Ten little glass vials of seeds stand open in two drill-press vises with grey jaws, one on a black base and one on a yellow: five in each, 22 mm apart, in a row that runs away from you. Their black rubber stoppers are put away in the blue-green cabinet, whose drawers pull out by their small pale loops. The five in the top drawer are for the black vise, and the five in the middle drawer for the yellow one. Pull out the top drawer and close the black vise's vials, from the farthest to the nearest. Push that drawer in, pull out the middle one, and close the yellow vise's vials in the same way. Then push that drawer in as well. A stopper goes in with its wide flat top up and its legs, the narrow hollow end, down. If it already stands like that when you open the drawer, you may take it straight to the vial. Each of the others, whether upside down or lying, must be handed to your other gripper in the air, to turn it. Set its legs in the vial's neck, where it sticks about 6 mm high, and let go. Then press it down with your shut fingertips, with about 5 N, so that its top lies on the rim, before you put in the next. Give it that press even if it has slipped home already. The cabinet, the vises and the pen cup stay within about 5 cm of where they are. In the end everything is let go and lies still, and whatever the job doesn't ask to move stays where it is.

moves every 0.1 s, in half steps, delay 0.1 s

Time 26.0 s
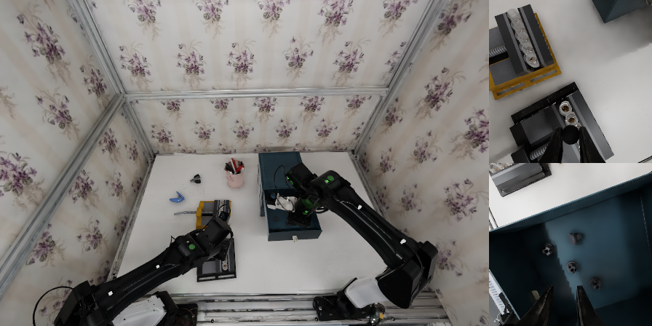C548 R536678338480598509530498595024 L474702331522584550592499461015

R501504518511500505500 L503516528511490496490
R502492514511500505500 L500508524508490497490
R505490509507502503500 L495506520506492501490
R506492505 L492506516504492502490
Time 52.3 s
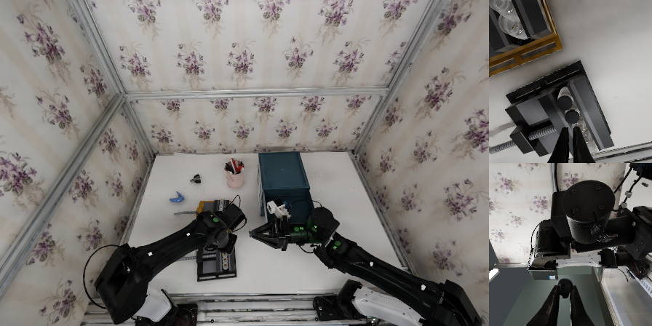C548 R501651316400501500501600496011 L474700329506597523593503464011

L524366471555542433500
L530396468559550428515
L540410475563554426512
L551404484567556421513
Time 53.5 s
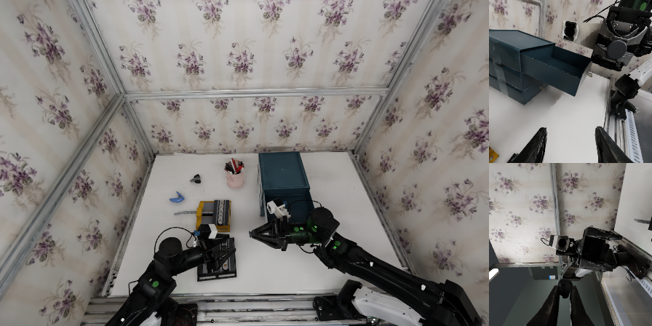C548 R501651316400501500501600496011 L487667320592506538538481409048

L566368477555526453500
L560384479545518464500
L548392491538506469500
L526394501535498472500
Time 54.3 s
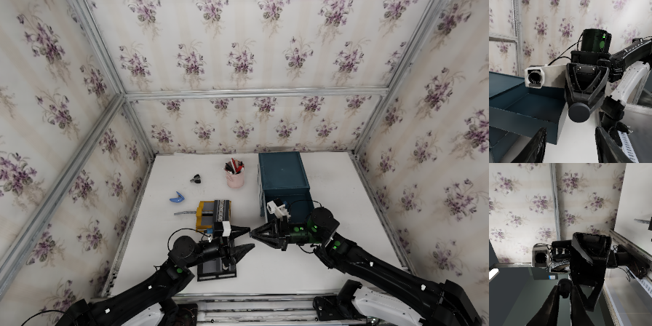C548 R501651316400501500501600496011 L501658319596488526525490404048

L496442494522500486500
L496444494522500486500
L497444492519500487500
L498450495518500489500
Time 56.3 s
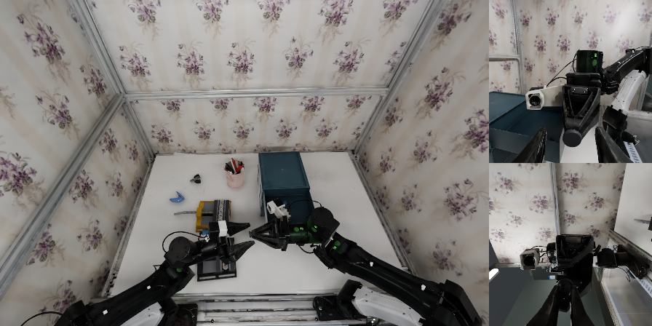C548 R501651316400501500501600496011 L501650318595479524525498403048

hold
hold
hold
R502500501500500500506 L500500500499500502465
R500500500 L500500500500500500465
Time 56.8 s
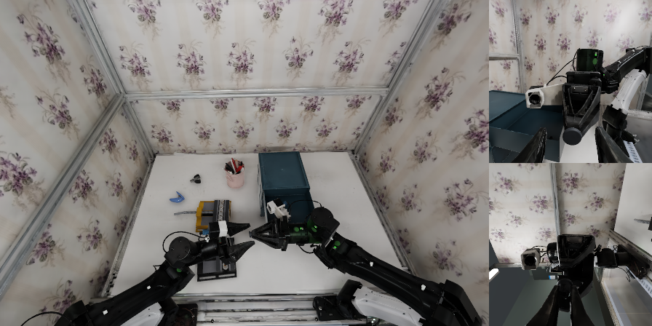C548 R501651316400501500501600496011 L501650318595480525525497403032

L500498500500500500481
L500498504500500500495
L500500504500500500495
hold
R500500500500500500514 L502498501502500501506
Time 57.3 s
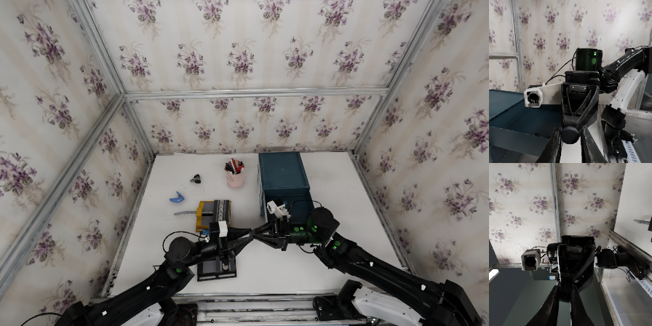C548 R501651317400501501501600496011 L501650318595480524524497403018

R500500500500500500514
R500500500498500499510
L499496502
L499496502
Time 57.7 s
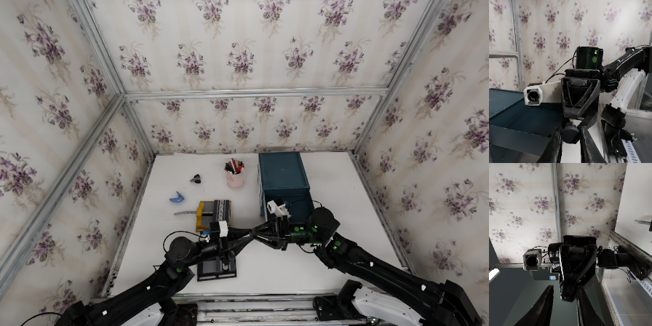C548 R501651317400501501501600496024 L501651318595480524524497403017

L500494500
R515502500 L486498496
R530500501 L471502491
R549502509514490493500 L450514490496496505500
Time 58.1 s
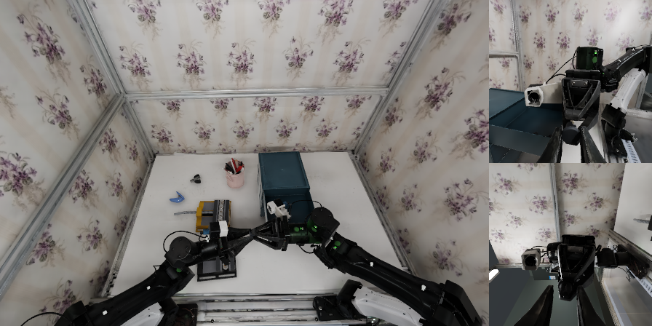C548 R502651316400502500502600495024 L500650318595479525525498403017

R561504521526482486500 L438534487488494512500
R553508529541468477500 L444562492470486532500
R540504523551458475500 L457590502451478548500
R527508513551452475500 L468618516431468567490
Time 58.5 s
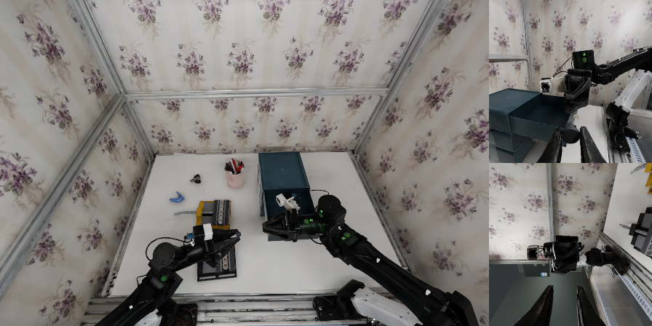C548 R510651324401512494511599511024 L490650315594485532532497405017

R528522502547454475500 L468628527424458579490
R529528498545454474500 L463644532415450589486
R534528498547454473500 L458652525415448593486
R538526509560446466500 L450652523417444594486
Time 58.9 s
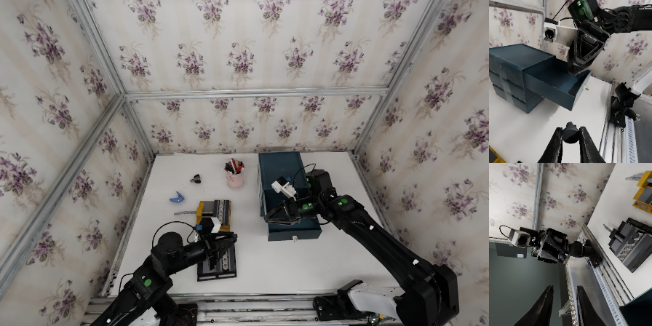C548 R512653329406528480519591536024 L488662320583530547553481417015

R545526516571440460500 L440642521422440594490
R552530526586434452500 L433632516425438591490
R559536529597428448500 L429620511430438589490
R565546530599426442500 L429620507435442583490
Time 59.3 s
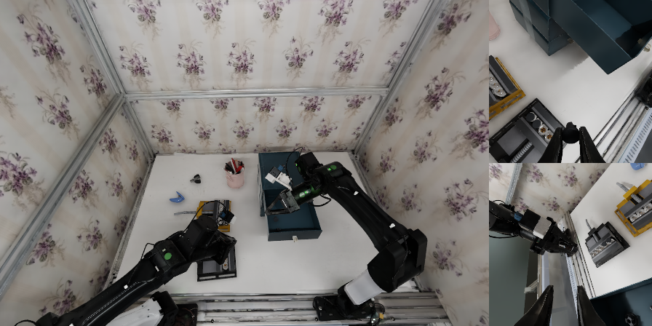C548 R514654338418552475520565573024 L484682325545579541580484442015

R567554527596430441500 L428622502440446578490
R564576528573436441500 L442608493460460552490
R556596530555442442500 L454596490477474531490
R545608523529460456500 L466566487491484516490
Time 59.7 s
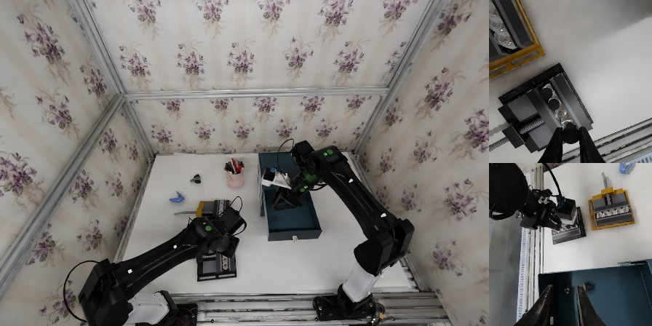C548 R521662344442580484504523597024 L478700325511596524592499461015

R533610511513476471500 L477550492497490507490
R522588501505488485500 L487530499498492504490
R513558501506494492500 L488520497498494504490
R505520504507496499500 L488514497497494505490
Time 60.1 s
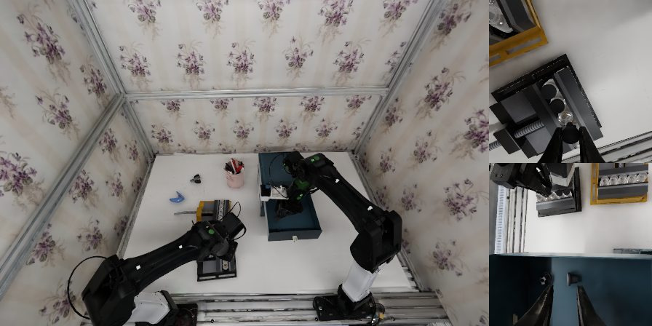C548 R525678345455587481498520598024 L477704325510597524593500463015

R504500502506498501500 L485514495497494507490
R504492495 L484514492497494507490
R507492490 L484512492497494507490
R508492488 L484512492497496505490
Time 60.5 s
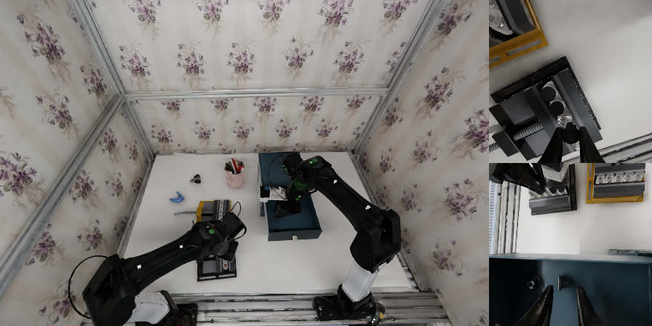C548 R524679347454587484497517599024 L476705325509597524593500464015

R509492486 L487510494497496505490
R508492488 L492506494
R508496488 L495502497
R506500492 L497500497
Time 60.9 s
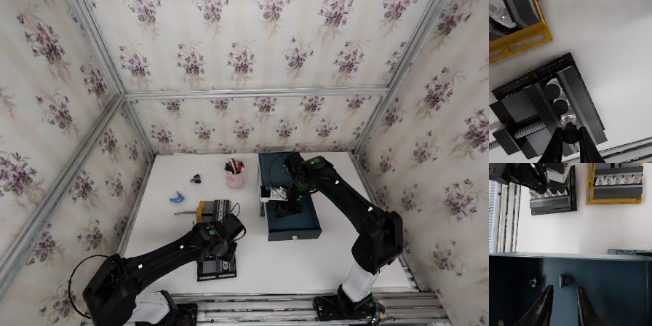C548 R525678346454587485497515599024 L475706325507597523594502466015

R504502495
R503502497
hold
hold
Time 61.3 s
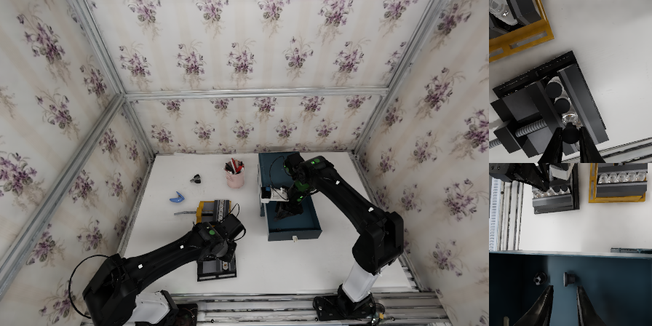C548 R525678345455588483497517599024 L475706324506597523594502466015

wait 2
R498510499496498498500 L499502502500500500508
R497520497491498496500 L497504501497500501500
R496528498489498495500 L497510501497500503500
R497536503487500494500 L498514499496500505500
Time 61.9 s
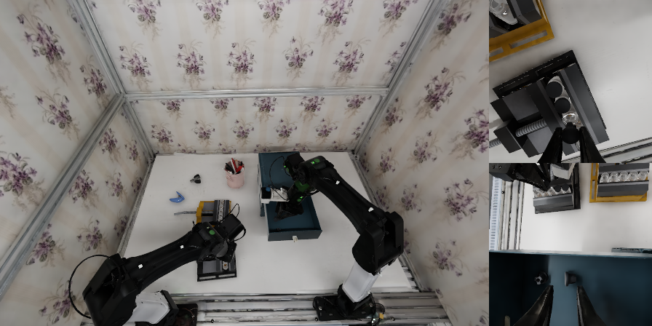C548 R526678345455588482497518598024 L474707324506597522594502466016

R494536504487500494500 L498514499496500505500
R496534505487500494500 L498514499496500505500
R497528503491500496500 L497514497494502504500
R497522503493500497500 L497516497493502506500
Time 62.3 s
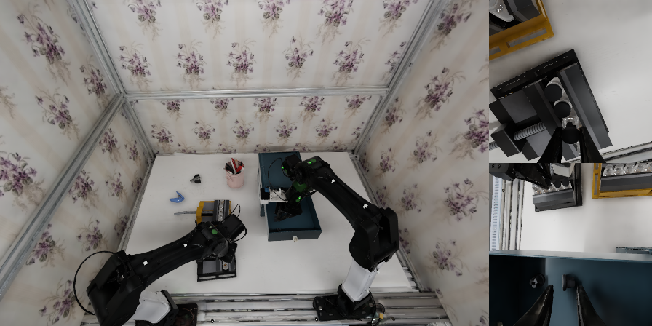C548 R525682345457588479497522598024 L475709324504598521594504466016

R497518503495500497500 L495516496493500506500
R497516503495500497500 L495516496493500506500
R497516503495500497500 L495512496494500504500
R497516503495500497500 L495510496494502504500
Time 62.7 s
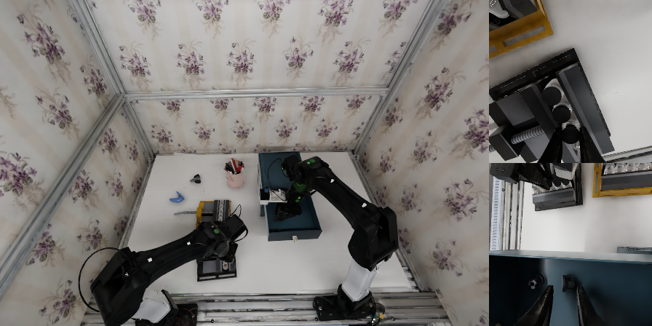C548 R525682345457588479497522597024 L475710324503598520594505466016

R497516503495500497500 L496510494494502504500
R495514502 L496510494494500504500
R497508501 L496510494494500504500
L496510494494500504500
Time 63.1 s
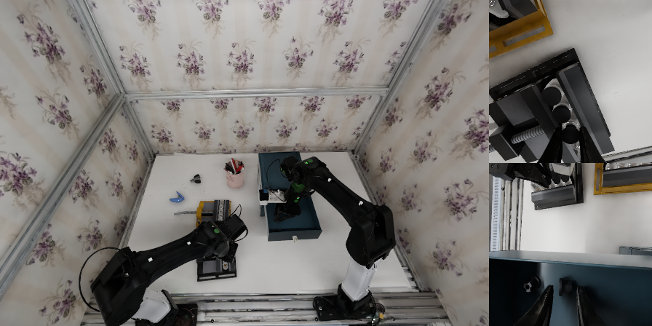C548 R525684345458588476497525597024 L475710325502598520594505466016

L496510494494502504500
L496510494495502502500
L495510496
L496510494
L496510494
L496510494
R499498502500500500486 L499506497497500501515
R499498502500500500486 L502500501500500500515
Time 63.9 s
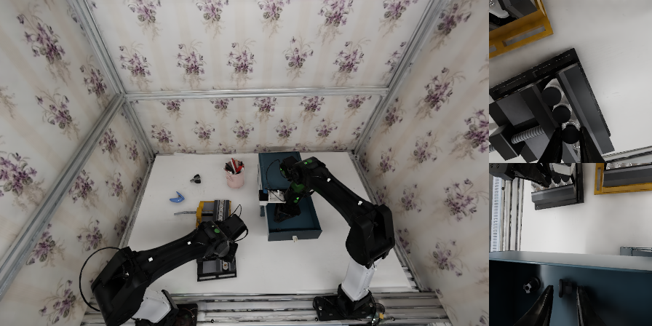C548 R525684345458588476497525597019 L474710325502598520594506466021

R499498502500500500492 L504498502501500498510
L511494501501502494500
R499484502 L514476502506502487500
R499470502 L517456506513502482500
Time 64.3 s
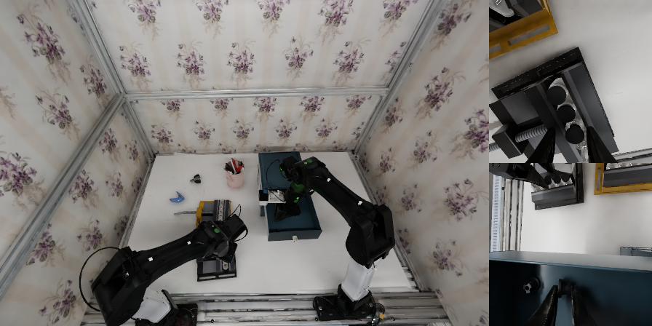C548 R525684346458588476497525597014 L474710325501598520594506466030

R500442500 L517452510516500479500
R503422495 L518452513516500479500
R496398476502508505500 L515470511511500485470
R491386458506518511500 L512486508507500490470
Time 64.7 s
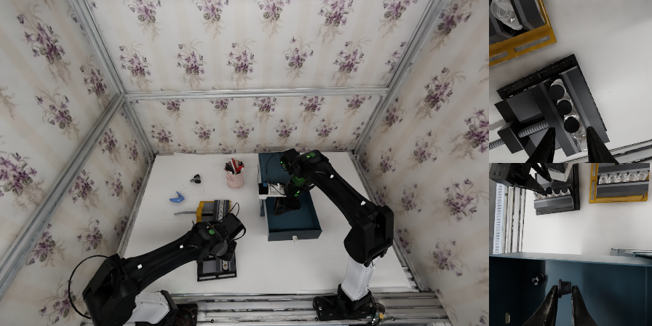C548 R524673348456588481497520598014 L475705325506597525594502466012

R471402419478540510500 L510498507503500495489
R455408393456560509500 L509506504499500497500
R438430381432576504500 L507516503496500500500
R434454379417586499500 L505522503494500504500
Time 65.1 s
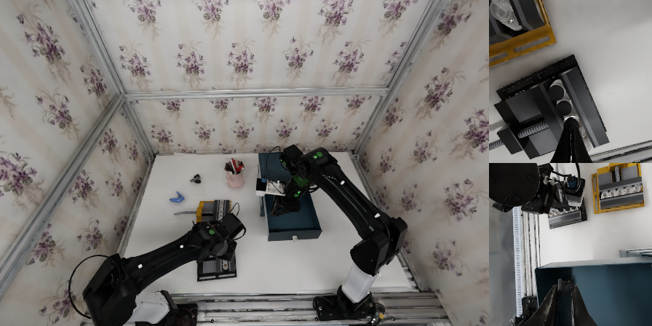C548 R517661335450584480516532593014 L475707325505597524594503466000

R435474384415592498500 L505520503495500502500
R431478391422596502500 L505522503495500502500
R435472411440586505500 L497526492491500505500
R439462432453578511500 L489528482489500506500
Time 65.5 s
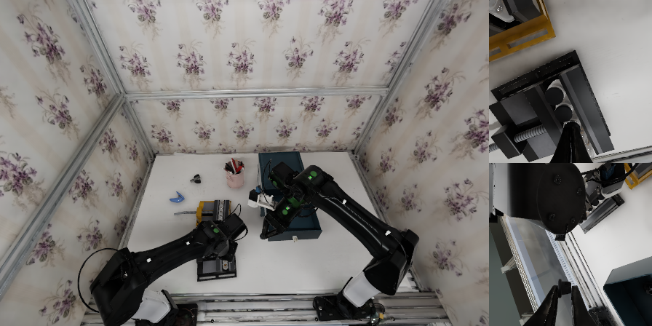C548 R509661314446578469553560560014 L474709325502598521594505466000

R447464462467562514500 L489528482489500504500
R455472477474550512500 L490528482489500504500
R467478496484534510500 L490528482489500504500
R478480505493522510500 L488528483491500505500
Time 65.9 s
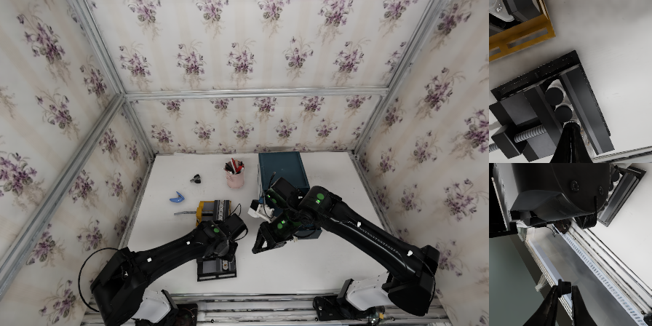C548 R503659307438573472564568535014 L474709325502598521594505466000

R486480511500512509500 L488526483491500505500
R494484508505506509500 L488526483491500505500
R495484506505504509500 L490526484491500505500
R495484506507502510500 L490526484491500505500
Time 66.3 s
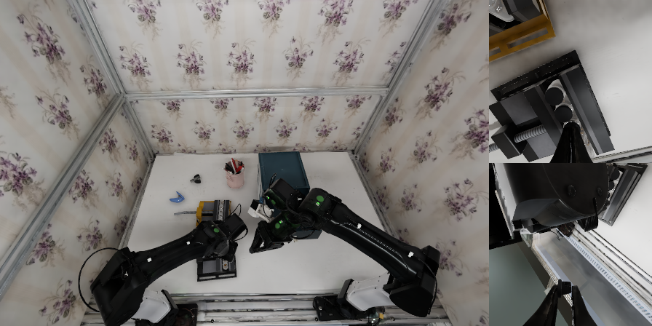C548 R502658307436572473566569530014 L474709325502598521594505466000

R497486505507500508500 L488526483491500505500
R498490504506500507500 L488526483491500505500
R501496503 L490526484491500505500
L490526484491500505500
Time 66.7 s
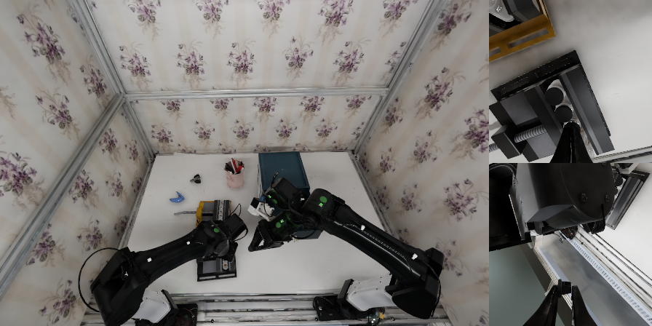C548 R501657308433570476563571531014 L474709325502598521594505466000

L488526483491500505500
L490526484491500505500
L490526482491500505500
L492512488492500503500
L495498491495500502500
L498468495498500499500
L503436499502500496500
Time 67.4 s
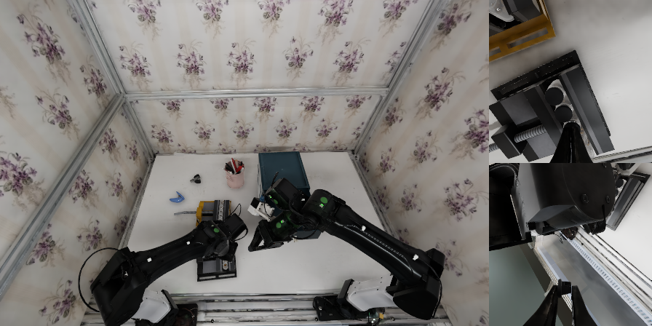C548 R501657308433570476563571532014 L474709325502598520594505466000

L509392489512510488514
L517354482524522476512
L522340462541540459521
L528344445553556452511
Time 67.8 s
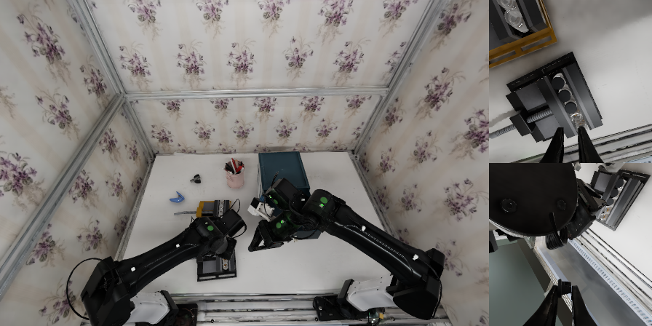C548 R501657308433570476563571532014 L476692323512595528592500460018

L530362439558566450523
L534380441560570451518
L544386448563570450521
L556382451567572445512
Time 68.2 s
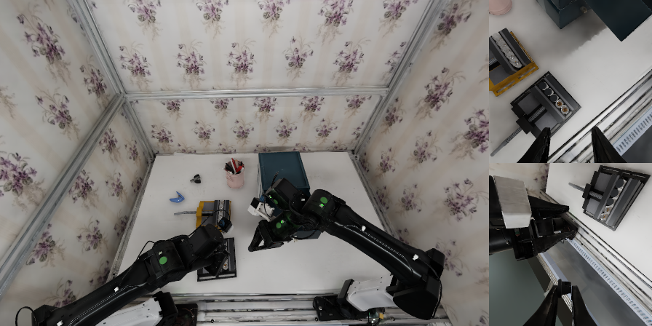C548 R501657308433570476563571532014 L478674312546577544574495432046

L567380456565570444512
L576380460564566443506
L588406481552552454500
L598436499539540463500
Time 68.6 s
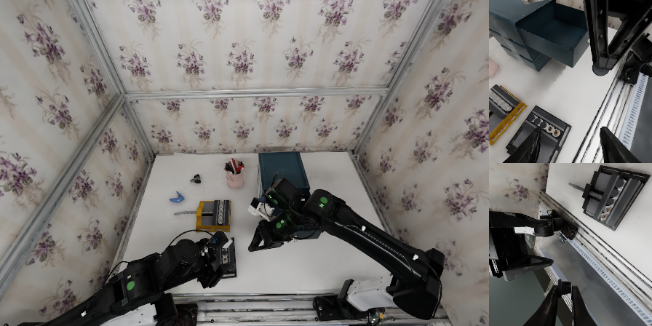C548 R501657308433570476563571532014 L486662307573553543550502413058

L588454510529524471500
L579462515521516474500
L558456509518512475500
L541450506516508474500
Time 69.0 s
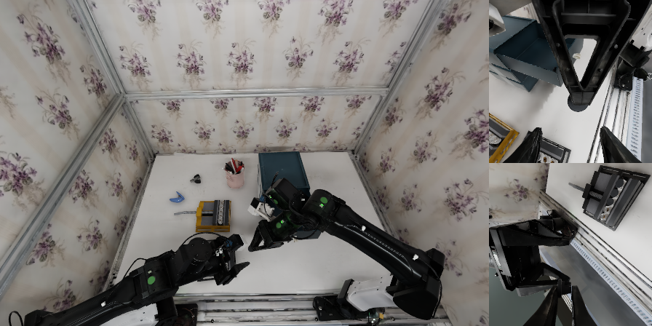C548 R501657308433570476563571532014 L496664309577549540543506410058

L527446499514508475500
L520448496513508477500
L516452494511508481500
L514456493510508483500
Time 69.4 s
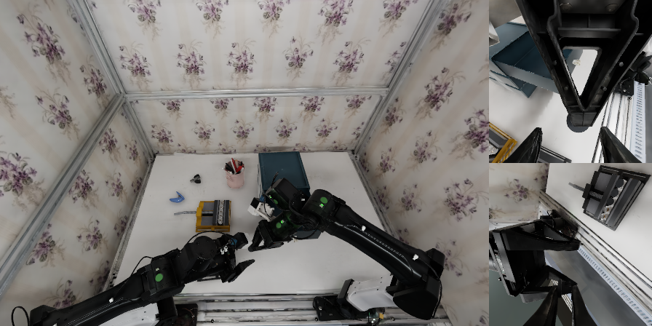C548 R501657308433570476563571532014 L498663310579546541543507410058

L511458494510506483500
L511458494510506483500
L510462493509506484500
L507472494505504489500
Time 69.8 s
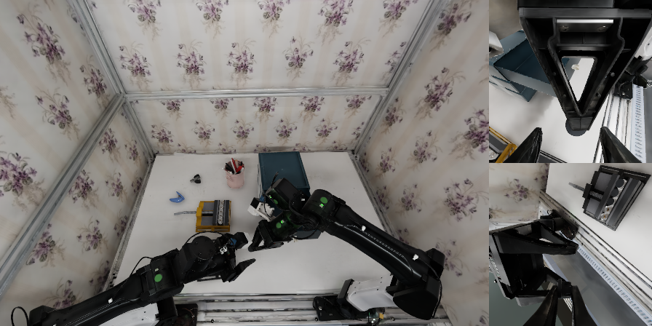C548 R501657308433570476563571532014 L499660310581541541542507409058

L505486498503504495500
L503496499
hold
hold
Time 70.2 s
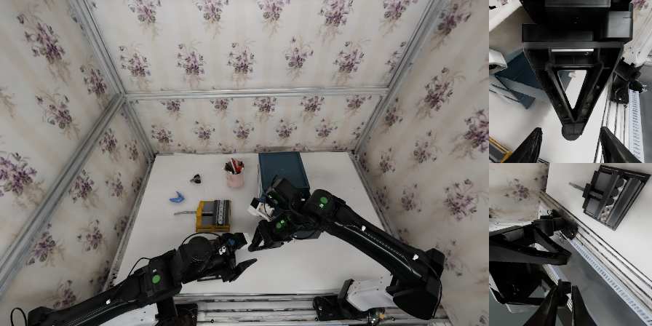C548 R501657308433570476563571532014 L500658309584538539540508408058

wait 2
L499498502
L500496500
L501494498
L499494497
L497492501
L497492501
L499494502
L497492501
L497492501
L497492501
hold
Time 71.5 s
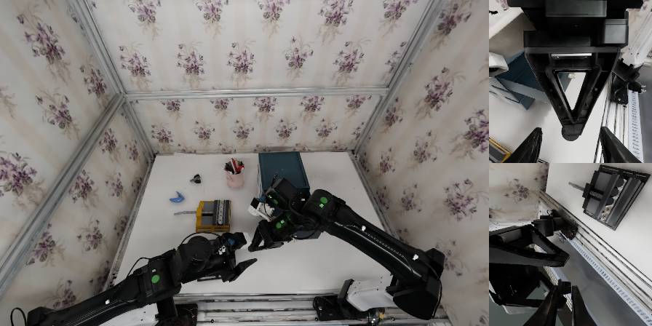C548 R501657308433570475563571532013 L500657309584538539540508408058

hold
hold
hold
hold
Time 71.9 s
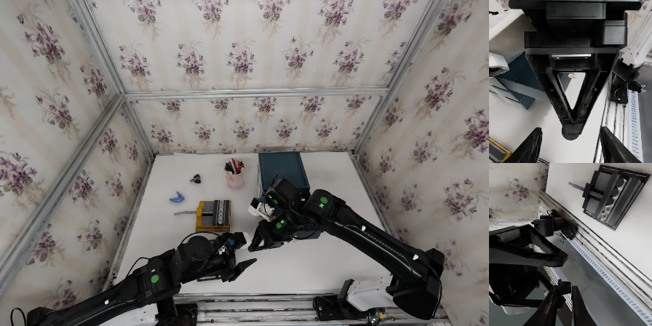C548 R501657308433570475563571532013 L500657309584539539539508408058

hold
L500500500501498498460
L500500500501498498460
L502500501500500500474
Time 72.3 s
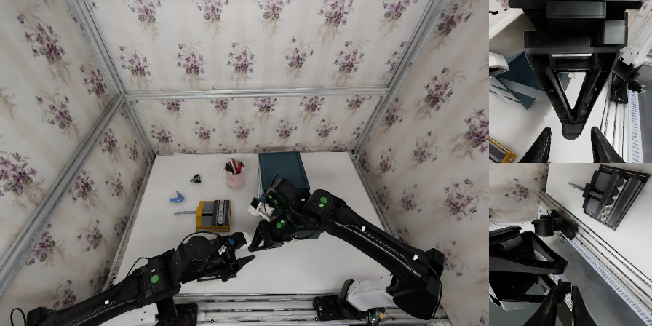C548 R501657308433570476563571532013 L500657309584539539539508408019

L502502501500500500494
L502502501500500500495
L500498500501500498495
L501500503501498498495
L502500501500498500505
L501502503
hold
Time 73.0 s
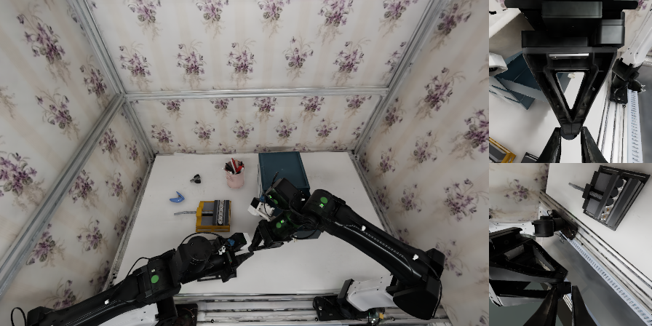C548 R501657308433570476563571532013 L500657309584539539539508408018

hold
hold
R500500500500500500511
R500500500500500500511
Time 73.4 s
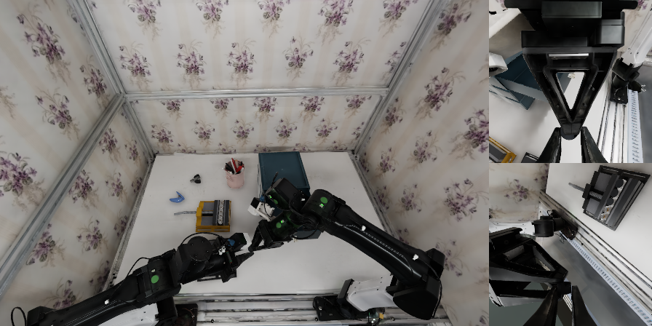C548 R501657308433570476563571532017 L500657309584538539539508408017

R499500497500500500508
R496498498
R496498500
R496496500
R507486503 L488508497
R516476508 L477514492
R533468520510484502500 L461540498492486507500
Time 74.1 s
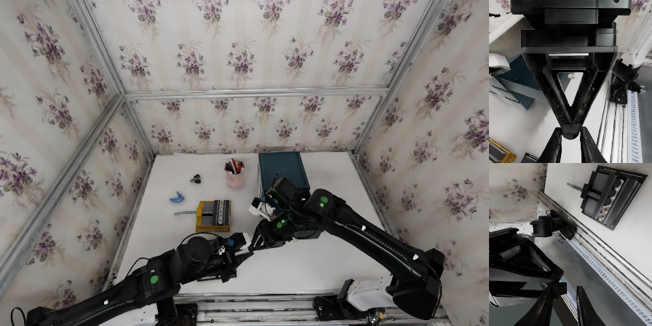C548 R502657308434571476564570532024 L500657309584537539540507408017

R548464529520468505500 L446566504483474518500
R555480543538442504500 L437592513466454531500
R556504541549420503500 L434612520456442539500
R554518536564404505500 L428624526448430546490
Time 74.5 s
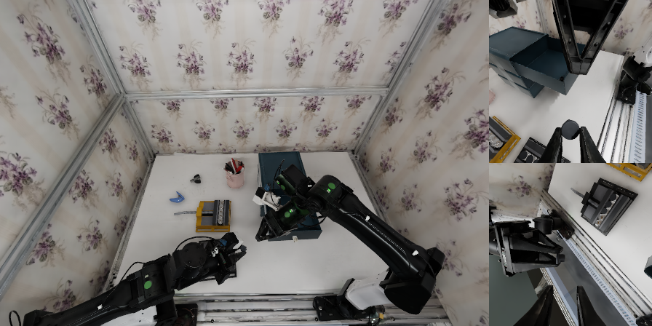C548 R508652316436572475554566552024 L492664311573546550556502417016

R554522531575396510500 L423620533447422548490
R555520530586392513500 L420610531449420545486
R553518538594392515500 L419604529450420541486
R550522545594394510500 L419612522455428536486
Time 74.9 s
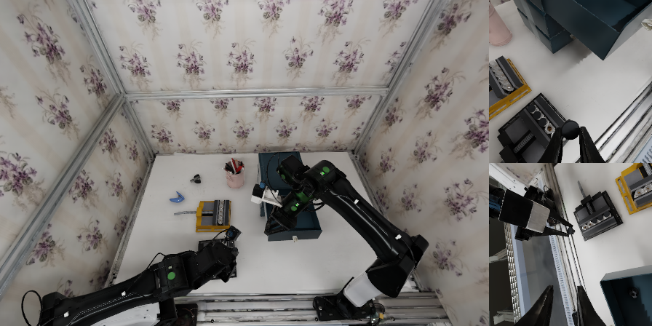C548 R514654322442578474514541590024 L485684316538574555582500443015

R549526551593396503500 L424612518459434532490
R550534554586396496500 L445598505473456521490
R553538557581398491500 L459594494482476516490
R554562556558404485500 L470572488489488510490
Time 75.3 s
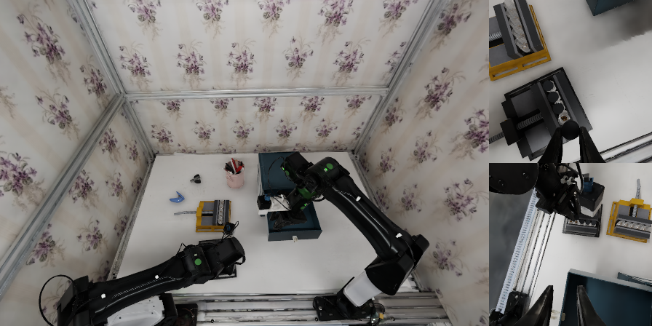C548 R519658329450585484467499594024 L477700319514585550594504467015

R554584549541410479500 L482550492493494506490
R543600531519436478500 L489526495497496503490
R534606511505460480500 L487518494496498505490
R525582503502480486500 L484514492495500506490
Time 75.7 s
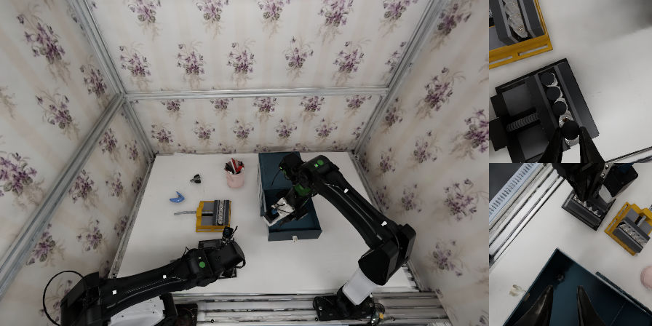C548 R524671334462590480437490577024 L477704320514585551595502469015

R518558508504490491500 L482514492494500508490
R513530510504494495500 L478516490493500510490
R512514508504496495500 L476516489492500512490
R514504504 L478514490493500510490
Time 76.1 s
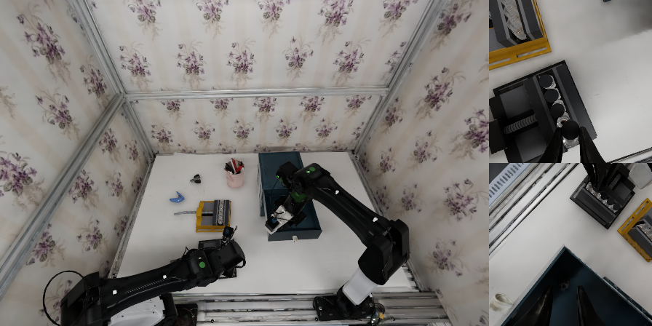C548 R524678334464591480434490574024 L477704320515585551595502469015

R517504501501498494500 L483512490494500508490
R518504499499500493500 L488508492495502506490
R519504498499500493500 L494504495
R517504497497500492500 L497502497
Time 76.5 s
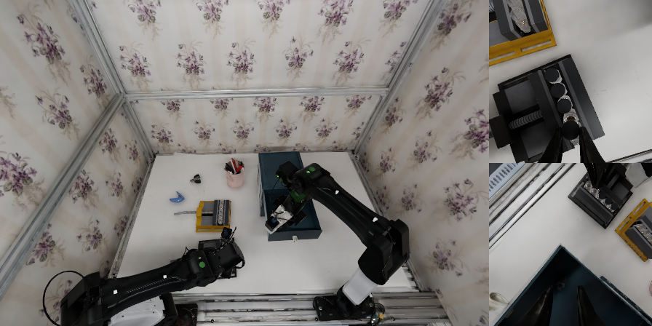C548 R524678335464591481433489574024 L475706319511586549595505470015

R515502496496500494500 L502502496
R510502493 L503500497
R506500496
hold
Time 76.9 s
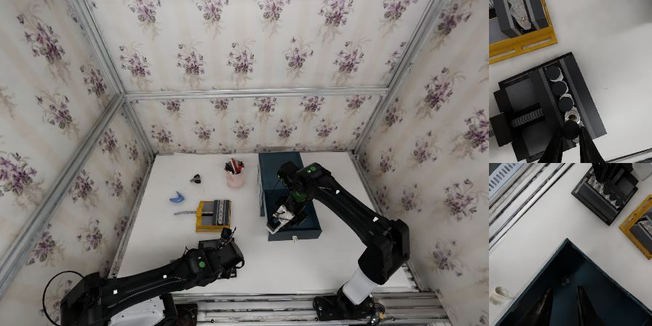C548 R526678335466592480433491574024 L474706318511587548595505469015

hold
hold
hold
hold
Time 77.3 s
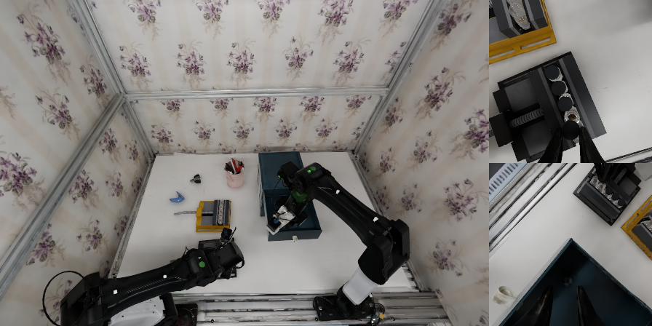C548 R527678334467592480433492574024 L474706318511587548595505469015

hold
hold
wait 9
R496508498498500499500 L500502500499500502508
R495514497495498497500 L501506498
